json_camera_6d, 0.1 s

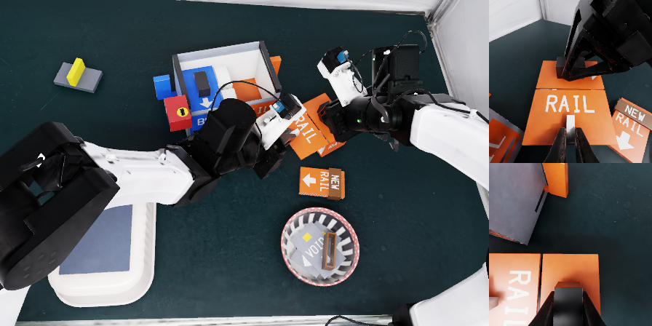R 161 -94 768, -38 -12 92, 85 -45 29, 22. L 79 -50 741, 74 -24 63, 53 78 -32, 8. Camera 714, 9 -43 -90
{"right": {"position": [0.161, -0.094, 0.768], "rotation": [-0.378, -0.885, -0.271, 0.846, -0.449, 0.286], "gripper": 0.022}, "left": {"position": [0.079, -0.050, 0.741], "rotation": [0.419, -0.571, -0.706, 0.533, 0.784, -0.318], "gripper": 0.008}}

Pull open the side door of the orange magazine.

{"right": {"position": [0.160, -0.091, 0.767], "rotation": [-0.378, -0.888, -0.261, 0.841, -0.447, 0.304], "gripper": 0.000}, "left": {"position": [0.078, -0.050, 0.743], "rotation": [0.421, -0.577, -0.700, 0.541, 0.779, -0.317], "gripper": 0.022}}
